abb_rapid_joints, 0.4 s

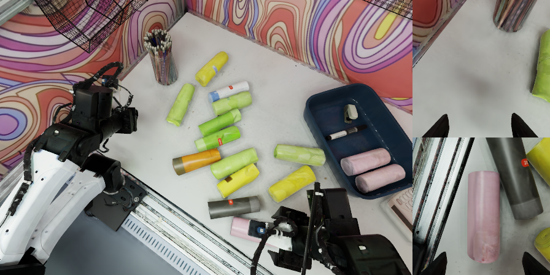R joints 37 67 45 -61 -18 -73, 124 -146 106, -10 34 -94, 94 34 2, 76. L joints 14 26 23 -45 -11 -11, 179 378 114, 60 33 -73, 49 -87 1, 60. Camera 42 -5 699, 32 22 -92, 55 -84 -1
T_ROB_R: MoveAbsJ [36.6,66.9,44.9,-61.0,-18.5,-72.5], vmax, fine, tool0;
T_ROB_R: g_MoveTo 75.6;
T_ROB_L: MoveAbsJ [13.7,25.8,23.0,-45.1,-11.1,-11.3], vmax, fine, tool0;
T_ROB_L: g_MoveTo 59.6;

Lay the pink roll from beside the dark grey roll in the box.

T_ROB_R: MoveAbsJ [40.5,69.5,39.8,-48.6,-17.9,-68.9], vmax, fine, tool0;
T_ROB_R: g_MoveTo 76.0;
T_ROB_L: g_MoveTo 60.6;
